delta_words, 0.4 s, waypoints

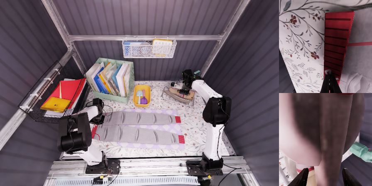R 383 688 587, 21 88 43, 33 -48 82, 55. L -343 770 325, -39 92 2, 92 39 -4, 0. Camera 798, 0 78 63, 100 0 0

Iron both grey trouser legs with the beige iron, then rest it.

R left 1 up 1 away 2 tipaway 1 close 1 L right 5 down 10 near 11 tipnear 2 ccw 1 tipright 1
